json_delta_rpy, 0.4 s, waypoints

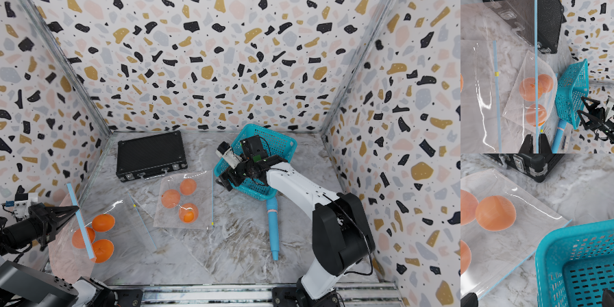R 383 -58 149, 36 59 -72, 80 -60 -9, 94. L 206 385 220, 75 -45 -49, 31 -41 86, 3. Camera -57 -55 792, 64 -2 -77, -1 -100 2

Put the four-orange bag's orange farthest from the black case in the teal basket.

{"right": {"position": {"x": -99.9, "y": 128.5, "z": 14.6}, "rotation": {"roll": 10.1, "pitch": -10.7, "yaw": 21.5}, "grip": 1.00}, "left": {"position": {"x": 0.2, "y": 0.2, "z": 0.0}, "rotation": {"roll": 0.1, "pitch": -0.1, "yaw": 0.0}, "grip": 0.00}}
